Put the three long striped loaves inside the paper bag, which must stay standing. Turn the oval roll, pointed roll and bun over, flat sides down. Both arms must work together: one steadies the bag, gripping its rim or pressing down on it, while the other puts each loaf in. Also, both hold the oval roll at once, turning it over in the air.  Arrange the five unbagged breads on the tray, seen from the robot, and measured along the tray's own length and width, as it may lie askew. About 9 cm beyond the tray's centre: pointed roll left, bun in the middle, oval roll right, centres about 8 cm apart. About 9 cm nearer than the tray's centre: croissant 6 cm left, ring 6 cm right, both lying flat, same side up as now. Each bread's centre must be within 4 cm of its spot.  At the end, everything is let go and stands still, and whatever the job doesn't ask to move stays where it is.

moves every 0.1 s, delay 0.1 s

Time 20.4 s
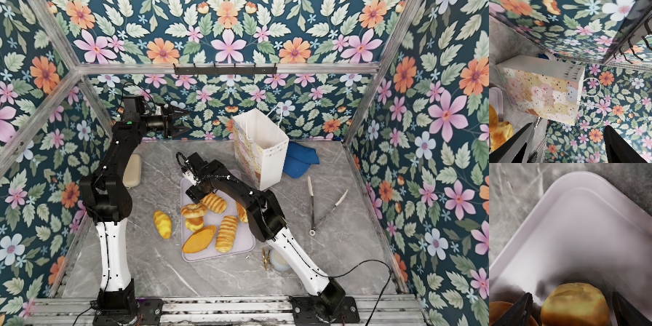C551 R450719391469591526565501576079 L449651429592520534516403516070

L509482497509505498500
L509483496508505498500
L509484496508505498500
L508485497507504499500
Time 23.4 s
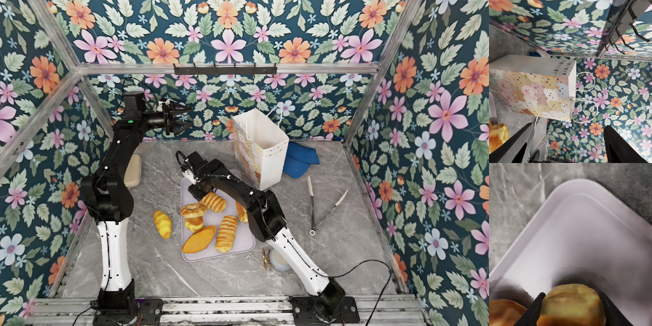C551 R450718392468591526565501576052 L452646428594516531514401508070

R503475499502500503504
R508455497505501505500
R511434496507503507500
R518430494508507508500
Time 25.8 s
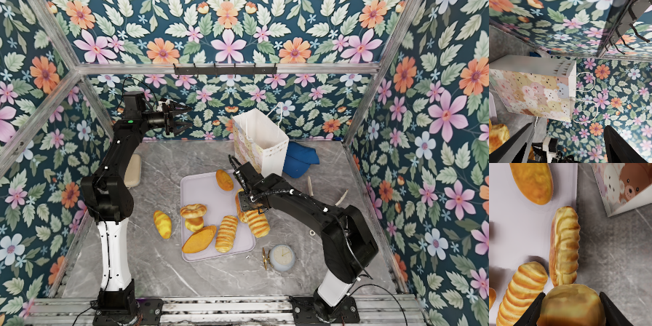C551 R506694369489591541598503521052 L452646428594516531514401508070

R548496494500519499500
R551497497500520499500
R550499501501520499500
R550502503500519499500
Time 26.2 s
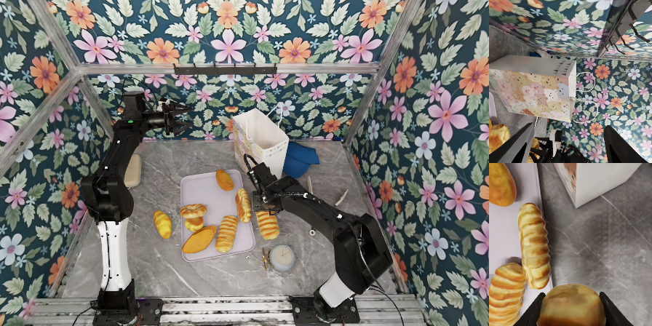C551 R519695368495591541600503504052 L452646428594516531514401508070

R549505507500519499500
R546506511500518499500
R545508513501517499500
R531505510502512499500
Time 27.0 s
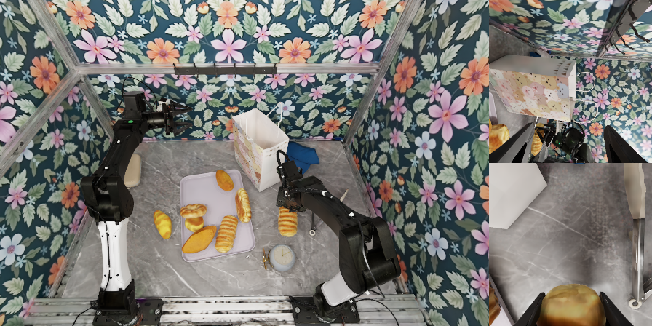C551 R545701373508592538596503473052 L452646428594516531514401508070

R514530510501504499500
R510527509502503499500
R508522509503502499500
R506518508503501499500
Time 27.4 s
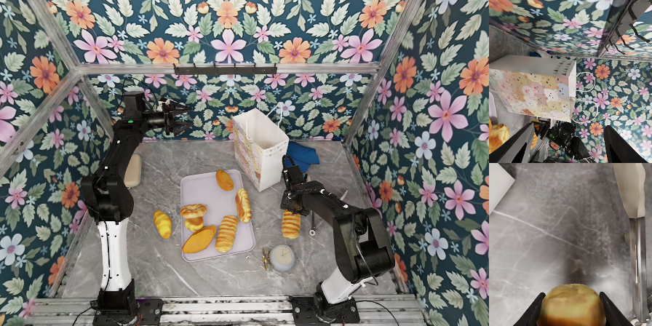C551 R550711374511593536595501468052 L452646428594516531514401508070

R505515507
R505514506
R505513505
R505512504
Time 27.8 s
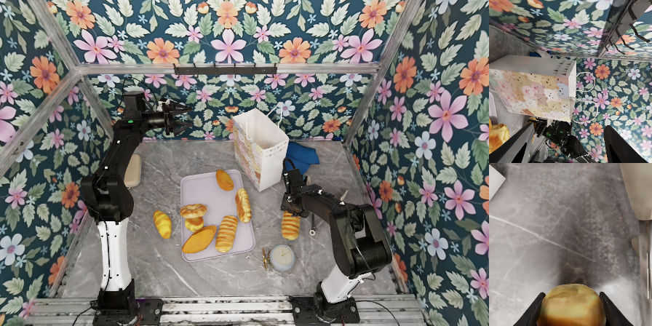C551 R550715375511592537595502467052 L452646428594516531514401508070

R505512503
R505512502
R505510502
R504508501
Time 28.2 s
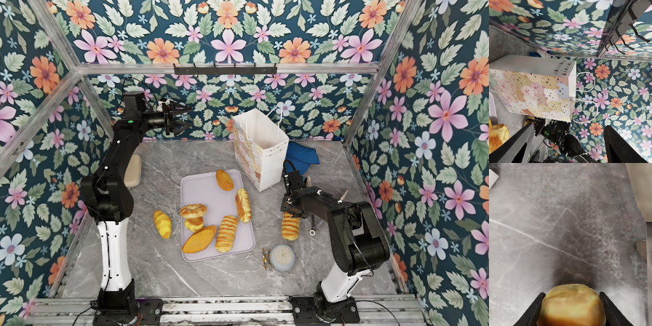C551 R551718376511592538594503467052 L452646428594516531514401508070

R504505501
R504504501
R504504500
R504504500
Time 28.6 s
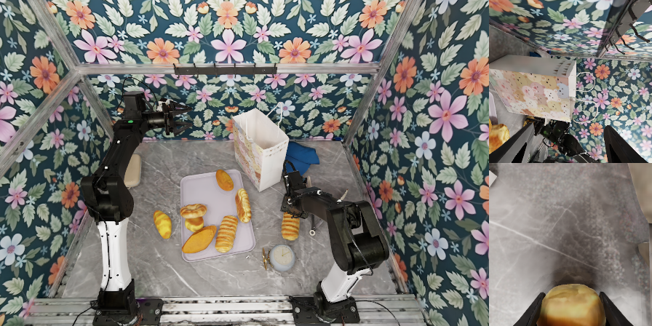C551 R551718376511592538594503467052 L452646428594516531514401508070

R503504499
R502503499
R502501500
hold
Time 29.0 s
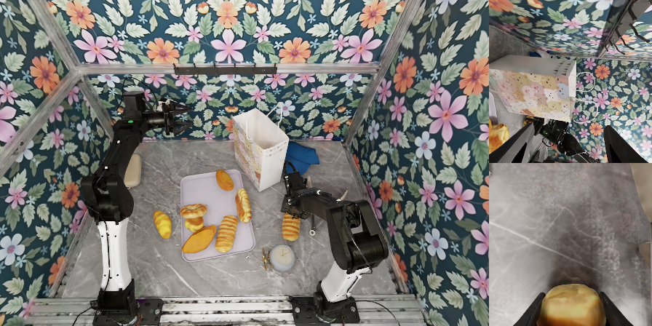C551 R551720376511592538595502468052 L452646429594516531514401508070

hold
hold
hold
hold
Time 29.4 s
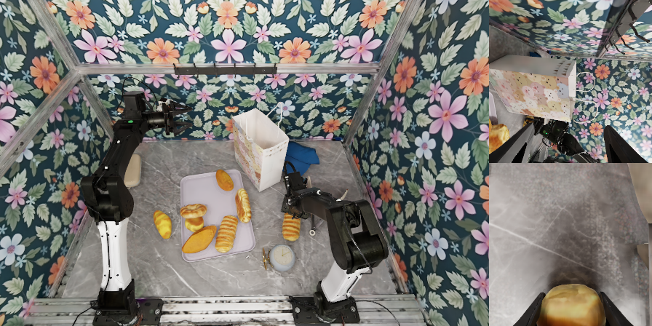C551 R552720376512592538595501468052 L452646429594516531514401508070

R500500500500500500531
R500500500500500500531
R500500500500500500519
hold
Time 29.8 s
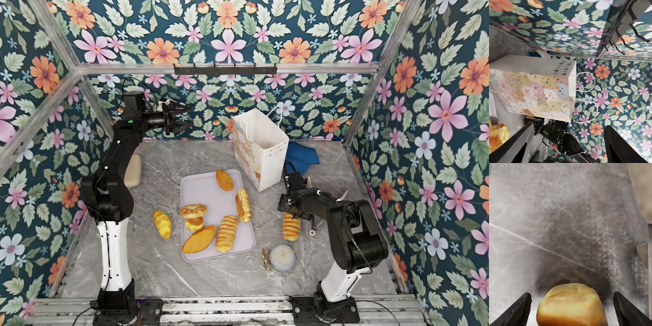C551 R552720376512592538595501468082 L452646429594516531514401508070

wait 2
R499500500496499501500
R499500499491498502500
R498500498484497504500
R496499497480496506500
R494500492476495508500
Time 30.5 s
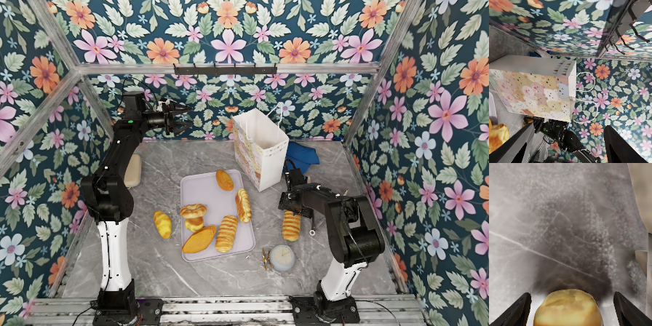C551 R553720378512594531595499468082 L452646429594516531514401508070

R493502485473494508500
R492502480470493509500
R492501478469493509500
R492500477469494509500
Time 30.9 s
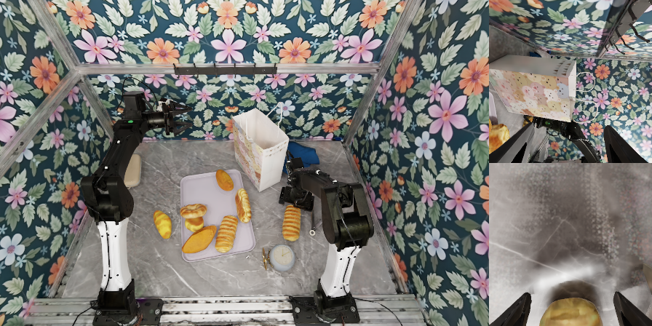C551 R553722380506599511596497472082 L452646429594516531514401508070

R493498475469494509500
R493497474472495508500
R493496474475496507500
R493495474481497506500
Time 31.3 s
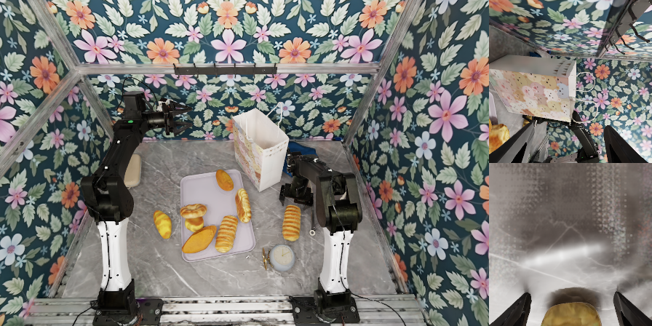C551 R552724379501599490597496477082 L452646429594516531514401508070

R494494477486498505500
R494495479489499504500
R495495484491500504500
R495496486493500503500
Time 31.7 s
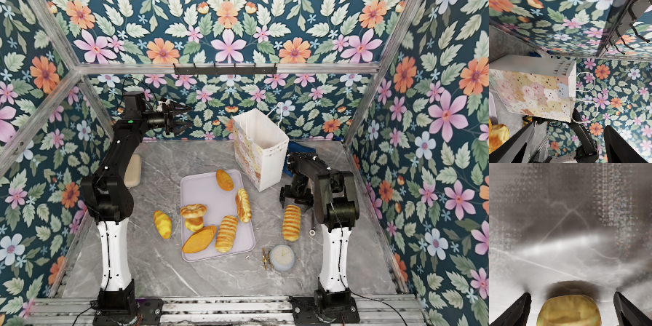C551 R552724376500598481598496480082 L452646429594516531514401508070

R495496488493501503500
R496496489494501503500
R497497492496500502500
R498499495
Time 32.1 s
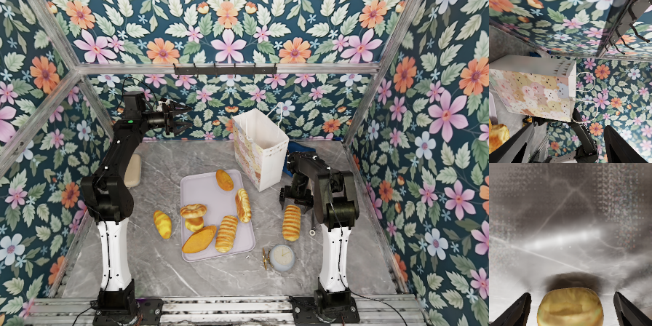C551 R551723374498597477598497480082 L452646429594516531514401508070

R499500497
hold
hold
hold
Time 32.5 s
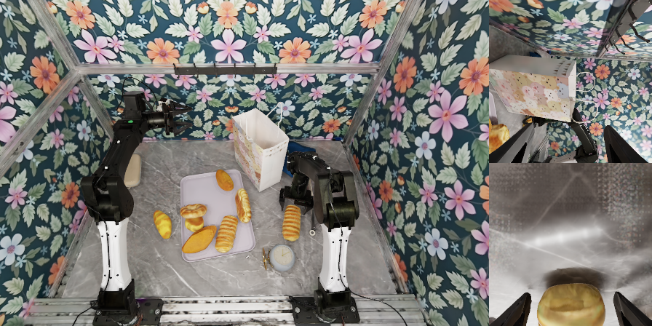C551 R550723373497597476598498480082 L452646429594516531514401508070

R500500500500500500494 L501500500500500500494
R500500500500500500494 L500500500500500500494
R500500500500500500488 L500501500500500500488
R500500500500500500488 L500501500500500500488
R500500500500500500488 L500501500500500500488
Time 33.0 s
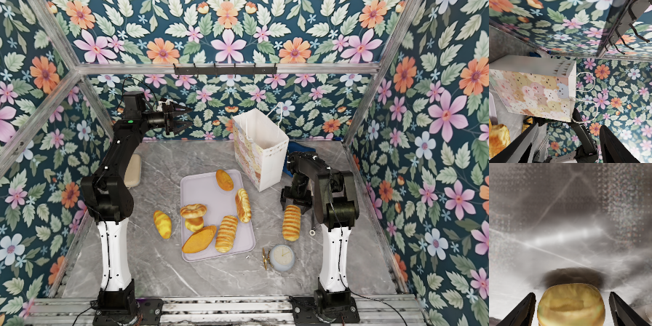C551 R550723373497597476598498480070 L452646429594516531514401508058

R500500500500500500488 L500501500500500500488
R500500500500500500488 L500501500499500500488
R500500500500500500488 L500501500499500500488
R500500500500500500488 L500501500499500500488
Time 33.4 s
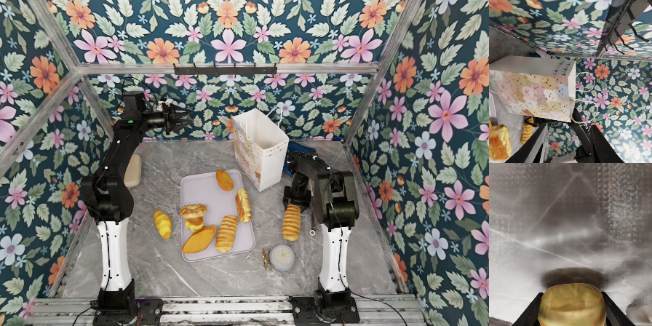C551 R550723373497597476598498480053 L452646429594516531514401507040

R500500500500500500488 L500501500499500500488
R500500500500500500494 L500501500499500500488
R500500500500500500494 L500501500499500500488
R500500500500500500494 L500501500499500500488
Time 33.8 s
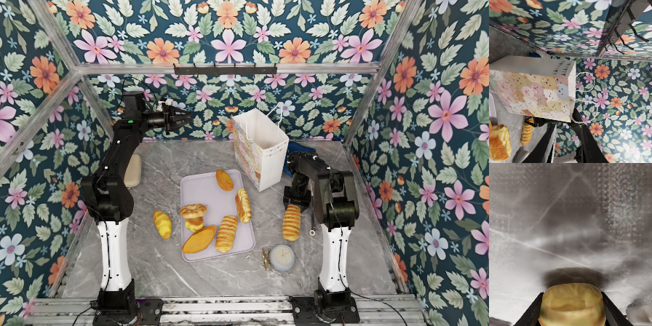C551 R550723373497597476598498480052 L452646429594516531514401507023

R500500500500500500504 L500501500499500500489
L500501500500500500491
L500502500500500500493
L500502500500500500495
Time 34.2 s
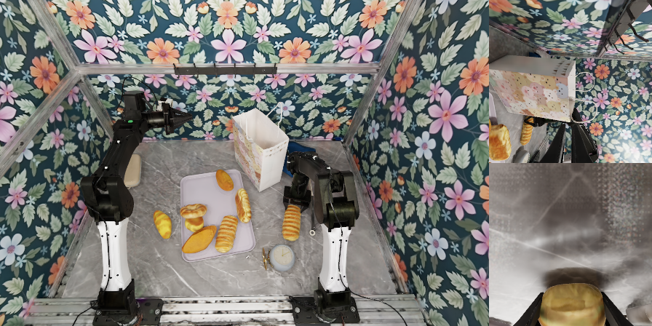C551 R550723373497597476598498480052 L452646429594516531514401507005

hold
hold
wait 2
R500486501502500500500 L509502500500497500500
R501472503504500500500 L519501499500494500500
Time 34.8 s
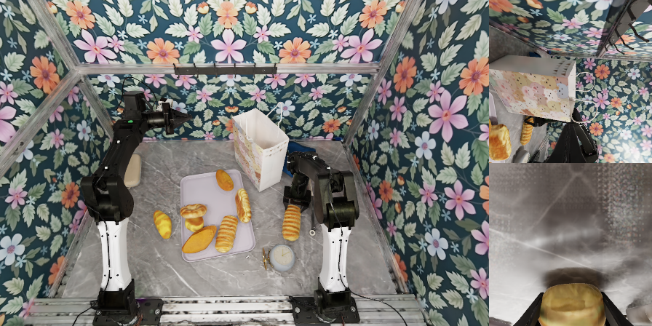C551 R550723373497597475598498480052 L452646429594516531514401508000

R501458505508499501500 L525496498500491500500
R500445508513498502500 L531477495505491500500
R500442509515498502500 L527459494510491500500
R500440509518496503500 L528454495512489499500
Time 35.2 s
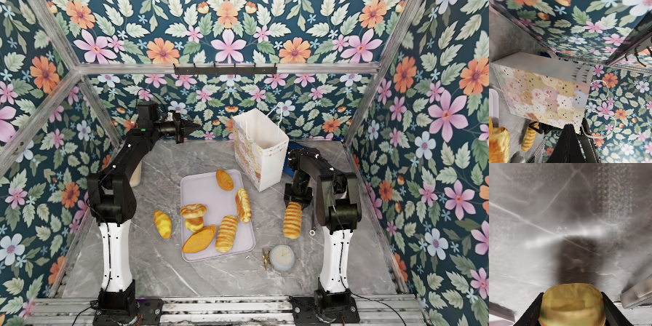C551 R550715373497598479598499481052 L459658429591521535515403519000

R500443509520494503500 L530459496510486499500
R500455506517494503500 L525467498508488499500
R500456507520493503500 L529471500507488499500
R499458507522491504500 L529471503507487499500
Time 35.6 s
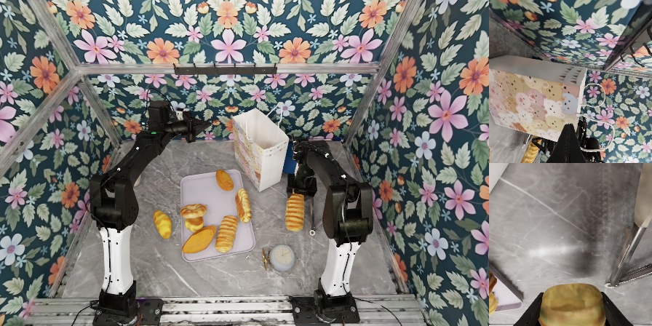C551 R550700376495600495599505486052 L470654428588520544514402517000

R498457508525490504500 L531472504507486499500
R497453512528488505500 L535470504507487499500
R497452515529488505500 L533471507507490498500
R496453517530488505500 L528471513507491498500
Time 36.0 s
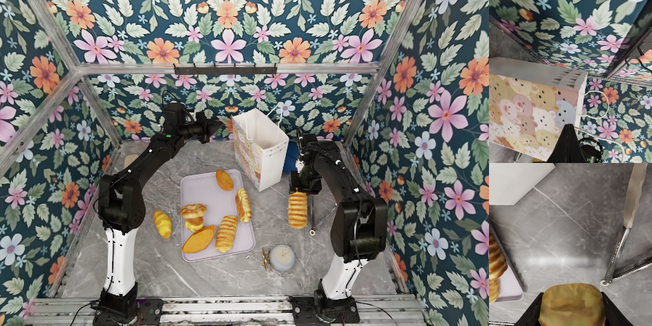C551 R549688375491599512600510497052 L482654428583522551515403518000

R496454517530487505500 L523475519507493498500
R495453517531487505500 L521489520504494499500
R495450518532487505500 L520500518500495500500
R494448518533487505500 L521503515499496500500
